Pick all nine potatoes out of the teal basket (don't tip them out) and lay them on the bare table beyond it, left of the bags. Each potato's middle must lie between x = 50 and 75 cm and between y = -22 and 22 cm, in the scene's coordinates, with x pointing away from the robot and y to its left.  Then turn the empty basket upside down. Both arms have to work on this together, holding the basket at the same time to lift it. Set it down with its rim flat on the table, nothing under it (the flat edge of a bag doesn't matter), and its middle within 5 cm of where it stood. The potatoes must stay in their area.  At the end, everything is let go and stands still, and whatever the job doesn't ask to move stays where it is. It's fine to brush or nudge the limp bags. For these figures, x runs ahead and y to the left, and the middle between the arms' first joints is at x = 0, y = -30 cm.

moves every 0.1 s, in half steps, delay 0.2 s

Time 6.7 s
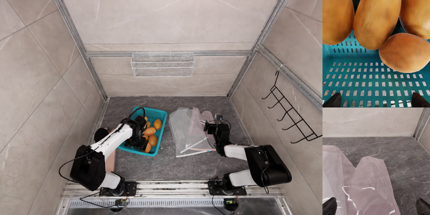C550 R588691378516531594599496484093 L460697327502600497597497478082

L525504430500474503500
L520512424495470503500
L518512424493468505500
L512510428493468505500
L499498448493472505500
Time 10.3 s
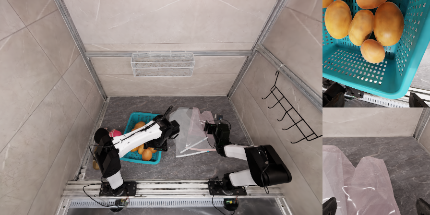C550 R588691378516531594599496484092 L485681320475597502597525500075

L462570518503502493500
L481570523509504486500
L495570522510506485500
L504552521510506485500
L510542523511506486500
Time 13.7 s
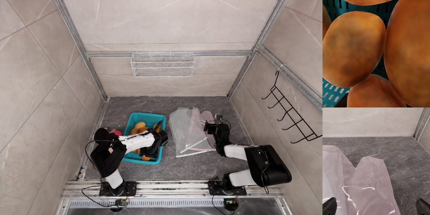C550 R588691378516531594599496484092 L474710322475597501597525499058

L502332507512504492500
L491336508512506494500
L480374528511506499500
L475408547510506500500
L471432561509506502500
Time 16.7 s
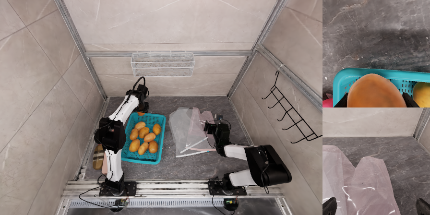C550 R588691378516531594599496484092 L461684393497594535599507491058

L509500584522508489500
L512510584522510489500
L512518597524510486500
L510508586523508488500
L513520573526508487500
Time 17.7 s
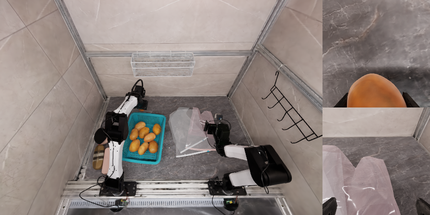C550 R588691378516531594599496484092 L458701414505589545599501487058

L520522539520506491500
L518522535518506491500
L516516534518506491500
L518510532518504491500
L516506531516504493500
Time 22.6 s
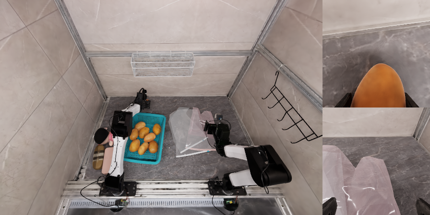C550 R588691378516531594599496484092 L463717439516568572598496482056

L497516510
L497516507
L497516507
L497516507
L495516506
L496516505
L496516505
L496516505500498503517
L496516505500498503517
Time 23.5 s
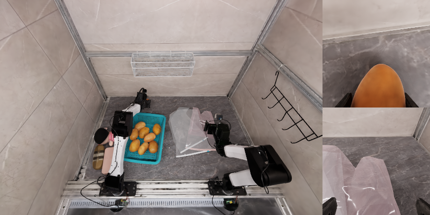C550 R588691378516531594599496484092 L463717441516566573598496482056

L495512506502498504510
L497486510506498502500
L497476510507498501500
L497476510507498501500
L496452502507498501500
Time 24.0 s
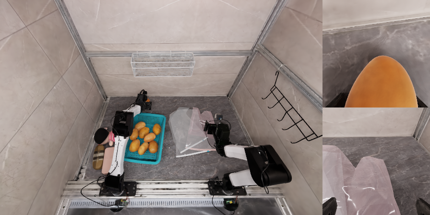C550 R588691378516531594599496484092 L463722440516569571598496482072

L497426495507500501500
L494386479502502501500
L494344467497506503500
L496352473500506503495
L497346459499508504495
L498354439495510503492
L498384413488512506492
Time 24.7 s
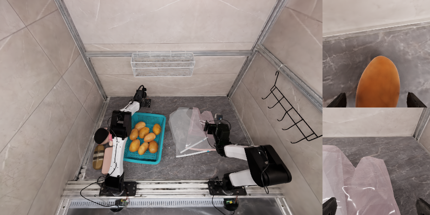C550 R588691378516531594599496484092 L462706436515570570598497482068

L498398403489512504493
L501420398489512504500
L500452423490510502500
L504470421490510502500
L508478414490512502500
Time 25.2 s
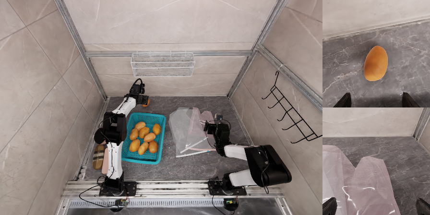C550 R588691378516531594599496484092 L461690422516575564598498478059

L509476397490512502500
L512460425497510500500
L512452428500510500500
L510458421500510500500
L508472401493512502500
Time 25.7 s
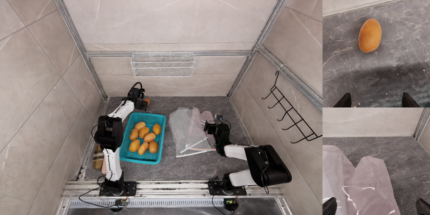C550 R588691378516531594599496484092 L461691409516580558597498475059

L508472424496510502500
L508468427497510500500
L508472417497510500500
L506480397492512501500
L507476421494510501500
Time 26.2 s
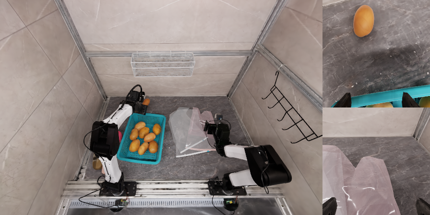C550 R588691378516531594599496484092 L461689396517582554596499472059

L509474422496510502500
L507480415494510501500
L506488394490512502500
L504484418493510502500
L504482418493508502500
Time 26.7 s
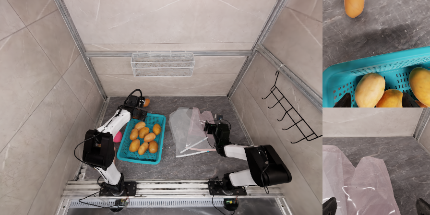C550 R588691378516531594599496484092 L461687381518585549595498468059

L504488413493508502500
L501496393489510504500
L500492415490508502500
L499490419493506502500
L498496413490506502500
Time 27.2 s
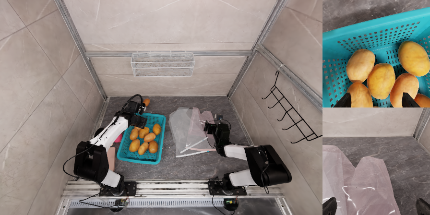C550 R588691378516531594599496484092 L462686366519588544593498464059

L497504392488508506500
L497498415490506502500
L495500417490504502500
L495506411489502504500
L495512398486504504500
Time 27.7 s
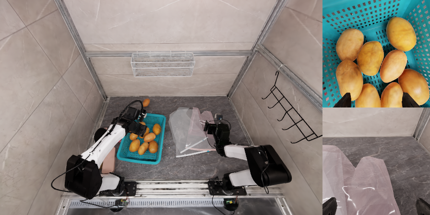C550 R588691378516531594599496484092 L463684352520589540591498459059

L494506415489502504500
L489506427490502502500
L490508436492500504500
L490512436490502502500
L492508442492500504500
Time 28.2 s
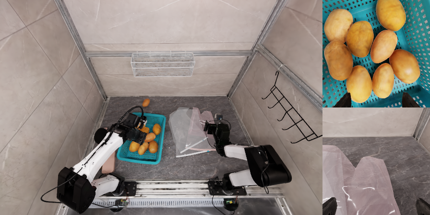C550 R588691378516531594599496484092 L463685340520591535590497456059

L491506451493500502500
L491506457493500502500
L489506460495500503500
L490506461
L492506462
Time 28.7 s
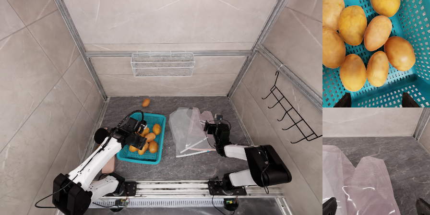C550 R588691378516531594599496484092 L463686333520593532589496455059

L490506461495500503500
L491504470
L489504476
L489504481
L489504481
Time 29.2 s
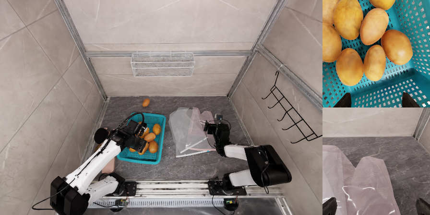C550 R588691378516531594599496484092 L463686330519593531589497454059

L491504482
L491504482
L491502485
L495502491
L498502496
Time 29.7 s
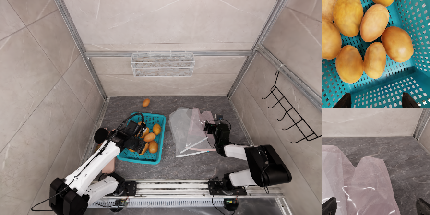C550 R588691378516531594599496484092 L462686328519594530589497455059

hold
hold
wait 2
L502530504
L505560507
L505572509
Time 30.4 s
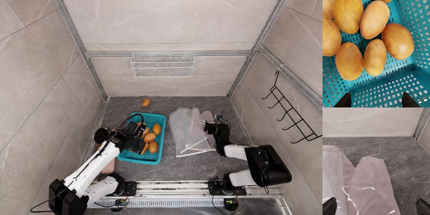C550 R588691378516531594599496484092 L462687327518594529589497455059

L512570523505500497500
L521564538509500495500
L523562542511500493500
L519540536511500493500
L520526539512500492500
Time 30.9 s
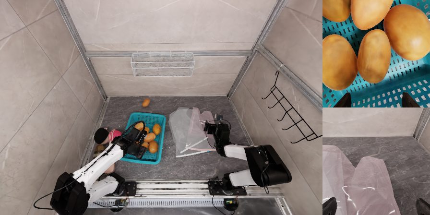C550 R588691378516531594599496484092 L462704326516596525589497455059

L520520539511500493500
L518526535509500495500
L514526527507500495500
L513520526507500495500
L513516526507500495500
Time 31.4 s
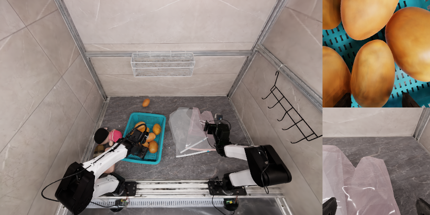C550 R588691378516531594599496484092 L463710329517595527589497455059

L514518521
L512518517
L510516516
L509512518
L509508515503500497495
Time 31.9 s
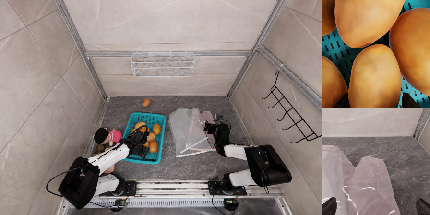C550 R588691378516531594599496484092 L464714331517594529589497455059

L506506512503502497495
L505502509503502497492
L505502509503502497492
L507502508501502498492
L505502507501502498492
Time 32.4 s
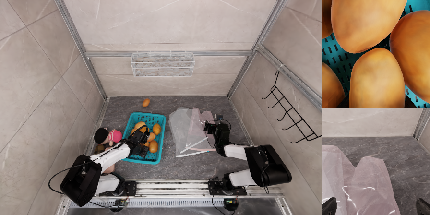C550 R588691378516531594599496484092 L465715332517594529589497455051

L505502507501502498492
L505500507501502498495
L505500504501502498506
hold
hold
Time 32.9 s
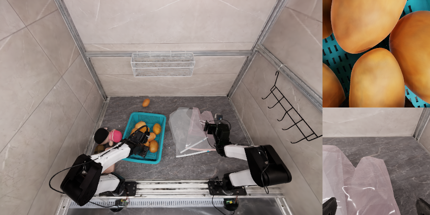C550 R588691378516531594599496484092 L465715333518594530589497455049

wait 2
L500464497
L499426494
L498380493501498498500
L495346493504494498500
L487340497504490498500
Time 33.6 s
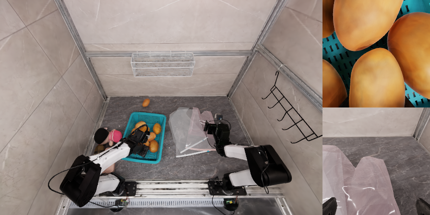C550 R588691378516531594599496484092 L466711333518594529589497454049

L475352493499484502500
L463384524496482505500
L453408558496480505500
L453452578496482505500
L462482575498488506500
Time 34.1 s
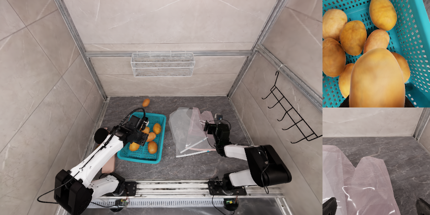C550 R588691378516531594599496484092 L465679342520590539592496461049

L473494571500494503500
L483486556
L487478570511496499500
L486476578514494499500
L484478593515492497500
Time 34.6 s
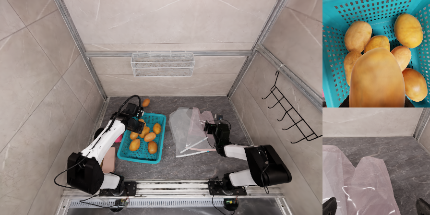C550 R588691378516531594599496484092 L460681355515592536595497467049

L484480577513494497500
L486478578513494497500
L486476581513494497500
L485476595514492499500
L484480577514492499500
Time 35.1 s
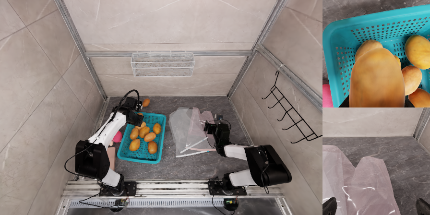C550 R588691378516531594599496484092 L457682370515591540596497471049

L484480574513492497500
L483480579513492497500
L480478597514492499500
L483480579511492499500
L482482576511492499500
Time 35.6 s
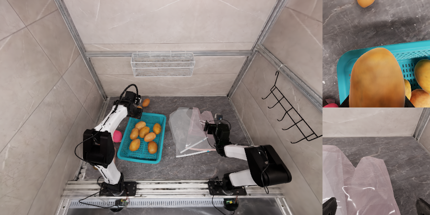C550 R588691378516531594599496484092 L455683384514589543597497476049

L481480577511492499500
L479480593511490499500
L481482575511492499500
L481484572508492499500
L481486572508490499500
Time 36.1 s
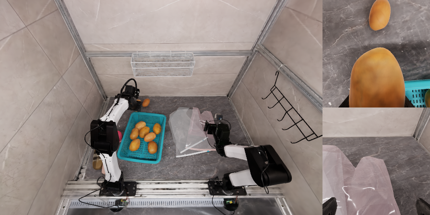C550 R588691378516531594599496484092 L452684400512587548598498480049

L478482590510488498500
L480488566506490499500
L477496561504488498500
L475500562501488498500
L474500577504486498500
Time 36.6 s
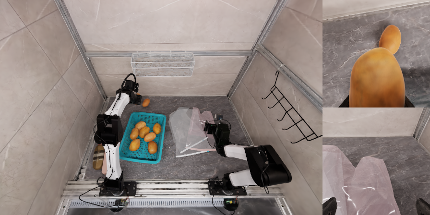C550 R588691378516531594599496484092 L450685416511584553598498483049

L475502560501488498500
L475520547498488499500
L478534544498486499500
L478542556501486498500
L480536543501488498500
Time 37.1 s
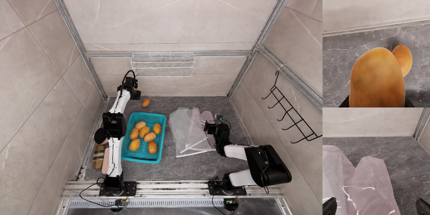C550 R588691378516531594599496484092 L447689431509582557599497487049

L480548531500488500500
L481556518498488499500
L481560523503488500500
L483558525503490500500
L484562520502490501500
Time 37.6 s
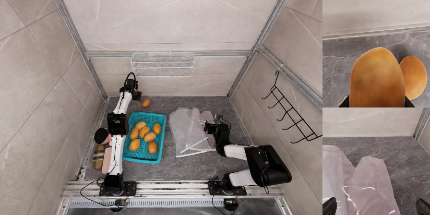C550 R588691378516531594599496484092 L447699438509582557599496490049

L483552517504492501500
L484542513504492501500
L486530514506492502500
L486514517509492502500
L487512516507492501500
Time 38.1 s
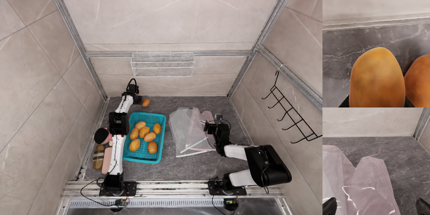C550 R588691378516531594599496484092 L446712438509583555600496491049

L487518510504492501500
L485518509503492503500
L487520507502494501500
L488522506502494501500
L486520504502494501500
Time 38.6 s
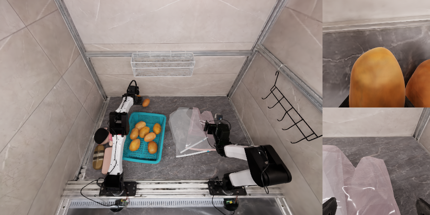C550 R588691378516531594599496484092 L446714440508581558600496491049

L487516503500494503500
L486508504502494501500
L488502506502494501500
L486502504502494501500
L487504503500494503500
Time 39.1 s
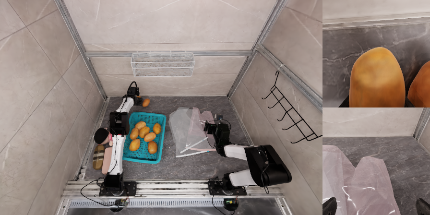C550 R588691378516531594599496484092 L446716440508581558600496491049

L487504503499494502500
L490504502
L493500502
L496500499
L497500497
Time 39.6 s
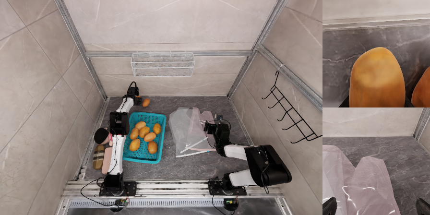C550 R588691378516531594599496484092 L445717441507581558600496493049

hold
hold
hold
hold
hold
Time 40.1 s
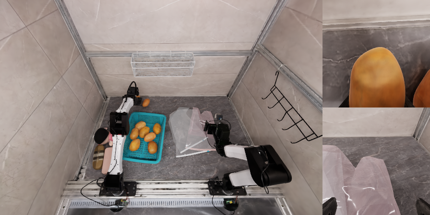C550 R588691378516531594599496484092 L445717441506581558600497494049

hold
hold
L501500498500500500517
L501500498500500500517
L503500500501500498511
L502498501
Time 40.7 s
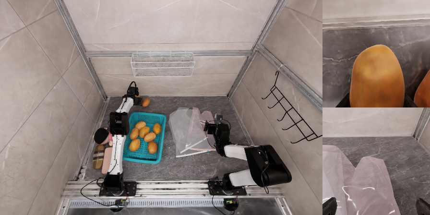C550 R588691378516531594599496484092 L445717441506581558600497495065

hold
hold
L501474493
L500448487
L500400477498500499500
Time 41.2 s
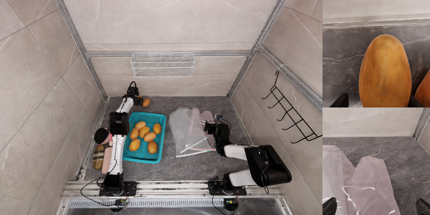C550 R588691378516531594599496484092 L445717440506582557600497495065

L500346474497500497500
L501344483501500498511
L506332467503500497511
L512372428488500496506
L519410400478500495500
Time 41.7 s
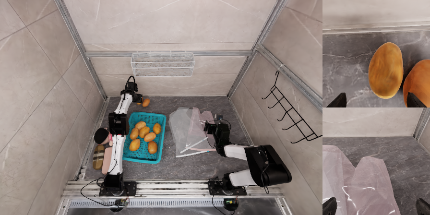C550 R588691378516531594599496484092 L444703439506582557600496495073

L529410397485500493500
L536408398492500494500
L534420432
L541436440502502494500
L543458434499502494500
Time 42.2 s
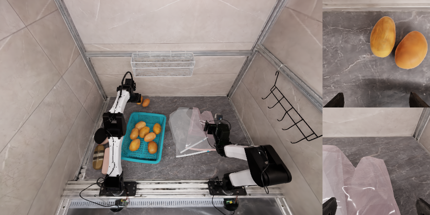C550 R588691378516531594599496484092 L445691422506589546600494499076

L542470416495500496500
L535460441
L536444446508502496500
L535444444509500495500
L536454424504500495500
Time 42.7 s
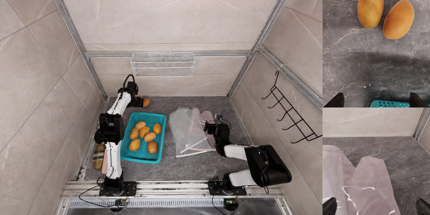C550 R588691378516531594599496484092 L451690408508592539600492499076

L532456444
L534456445505500497500
L533462437503498497500
L535468418498498496500
L530466437
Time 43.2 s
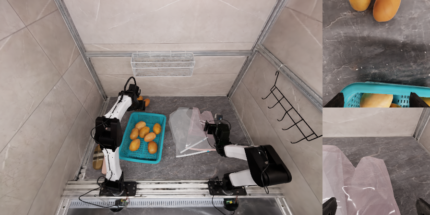C550 R588691378516531594599496484092 L456687395509593537600490500076

L529464436503500497500
L528468427500498497500
L532474410496498499500
L527472432
L527474429497500497500
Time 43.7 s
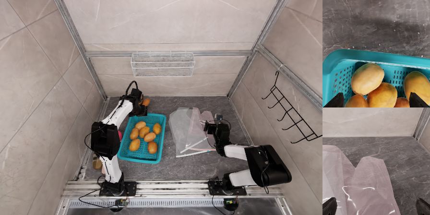C550 R588691378516531594599496484092 L461686383511594534599489500076

L523478424494498498500
L525484405491498498500
L523480424
L522480422496498499500
L521484420494498498500
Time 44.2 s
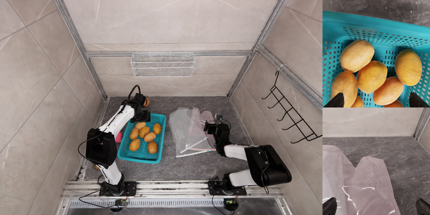C550 R588691378516531594599496484092 L467684370512595530599487501076

L524492404491498498500
L519488423493498499500
L518488424494498498500
L519492420493496499500
L521498407491498498500
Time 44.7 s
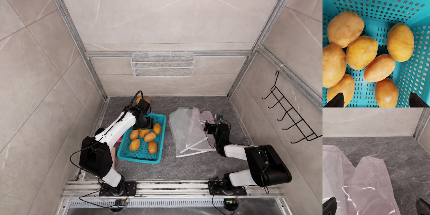C550 R588691378516531594599496484092 L472683356514596526599486501076

L519494423493498499500
L510494436494496501500
L507494444494496501500
L505498443
L504496447
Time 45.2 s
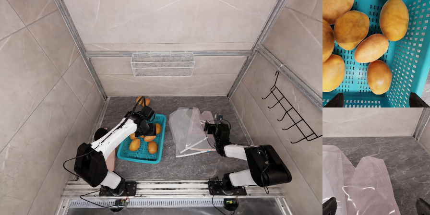C550 R588691378516531594599496484092 L477684344515596522599484503076

L502494456497498500500
L499492463
L496494466
L496494466
L498494465497500503500
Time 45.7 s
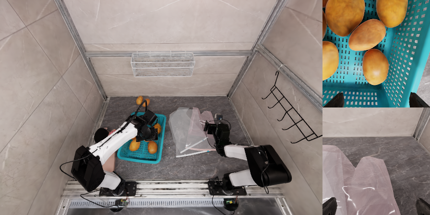C550 R588691378516531594599496484092 L479685338515597520599484504076

L498492468
L494492472
L492492478
L489492481
L490492484
